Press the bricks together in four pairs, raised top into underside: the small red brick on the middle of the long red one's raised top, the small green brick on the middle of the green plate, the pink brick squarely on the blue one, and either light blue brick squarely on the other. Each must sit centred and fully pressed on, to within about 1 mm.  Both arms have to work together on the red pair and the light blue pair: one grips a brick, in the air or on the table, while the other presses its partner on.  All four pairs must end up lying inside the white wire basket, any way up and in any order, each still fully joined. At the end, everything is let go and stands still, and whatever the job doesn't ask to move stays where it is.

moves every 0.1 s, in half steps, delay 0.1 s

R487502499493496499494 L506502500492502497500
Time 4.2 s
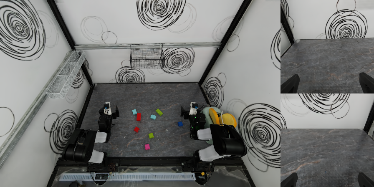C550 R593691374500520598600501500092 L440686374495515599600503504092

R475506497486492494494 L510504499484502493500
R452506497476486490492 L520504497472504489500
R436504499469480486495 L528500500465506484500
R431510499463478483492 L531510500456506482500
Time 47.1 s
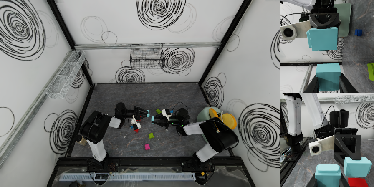C550 R519673338400498499499521598031 L512674352600500499500600500031

R507520496332498496490
R507520496332498496490
R508518494332498496490
R508518494349498496490
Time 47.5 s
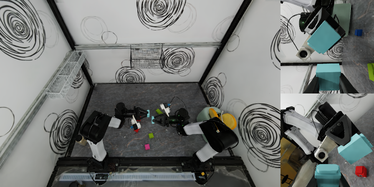C550 R519673338400499500499584555031 L512674352600500499500600500031

R508518494366498496490
R493516499407498497490
R480514500442498499490
R475512503470500499490
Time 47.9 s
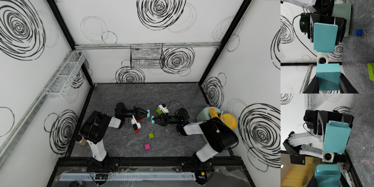C550 R518674337400500499500600507031 L512674352600500499500600500031

R472510506484500499490
R476508510492502500490
R480510511493504499490
R482512510493502499490
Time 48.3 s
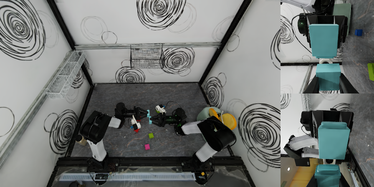C550 R514674338400500499500600501031 L512674352600500499500600500031

R482510507
R482510510
R486512508
R492512506
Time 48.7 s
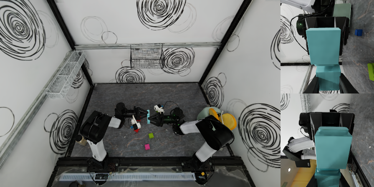C550 R511674338400500499500600501031 L512674352600500499500600500031

R496512504
R497512503
R499512504
R499512504
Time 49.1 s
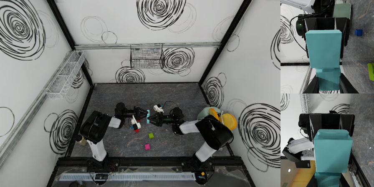C550 R511674339400500499500600500031 L512674352600500499500600500031

R500508503
hold
hold
hold
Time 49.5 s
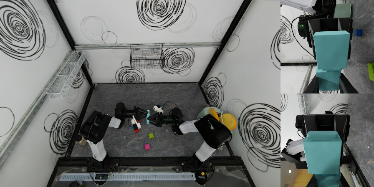C550 R511676339400501499501600498031 L512674352600500499500600500031

R506492503504502504490
R510490504504502507490
R510492504504502507490
R508496500
R508500500
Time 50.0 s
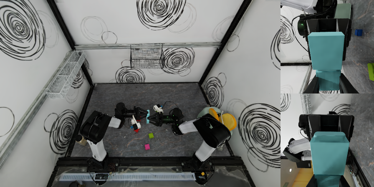C550 R511674339400498499498600500031 L512674352600500499500600500031

R508502500
R508504500
R508506500
R507508499
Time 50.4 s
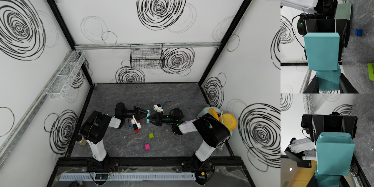C550 R511674339400497500497600501031 L512674352600500499500600500031

R506508497
R504506496
R501504499
R500502497
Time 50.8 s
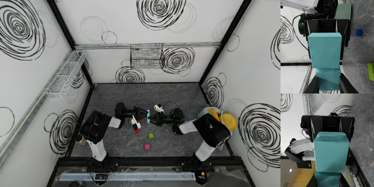C550 R512674339400498500498600501031 L512674352600500499500600500031

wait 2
R503498503
R506496508
R504496513500498500490
R503496517
R503496514501496499490
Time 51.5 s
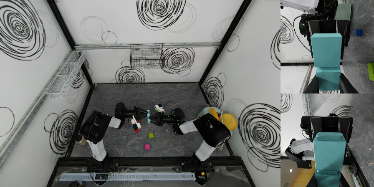C550 R513675340400498500498600500031 L512674352600500499500600500031

R504492516
R501490513
R496492513
R489492514501504501490
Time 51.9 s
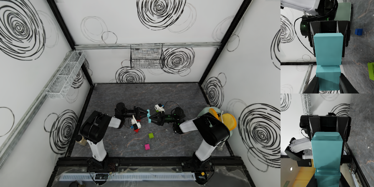C550 R514675340400498498498600499031 L512674352600500500500600500031

R484492513
R489492514
R493492516
R499492516504502501490
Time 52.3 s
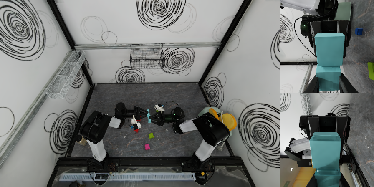C550 R514676340400499498499600499031 L512674352600500500500600500031

R503492517
R499492516
R496490516
R490490516504504501490
R484490516503506503490
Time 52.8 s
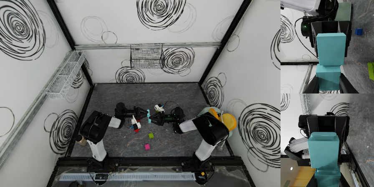C550 R514676340400499497499600499031 L512674352600500500500600500031

R489490517503506503490
R493490521504506501490
R499490521504504501490
R503490520
